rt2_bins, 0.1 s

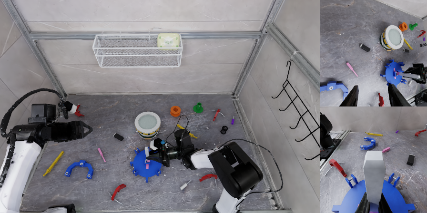R 253 -10 100, 3 95 -30, 100 -4 -3, 14. L 298 251 249, 53 -42 -74, -9 -89 44, 44. Camera -120 -51 885, 65 -1 -76, -2 -100 0

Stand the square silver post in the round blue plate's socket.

0 128 128 128 128 128 128 255 128 128 128 128 128 128 133
